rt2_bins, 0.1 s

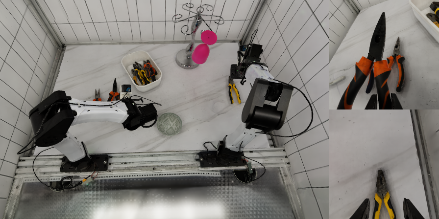R 402 -427 119, 58 -18 -79, -14 -98 12, 39. L 243 154 122, 77 45 -46, 25 -87 -42, 15. Camera -183 -34 845, 47 -2 -88, -4 -100 1

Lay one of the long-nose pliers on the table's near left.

0 128 128 128 128 128 128 148 111 134 119 117 137 130 255
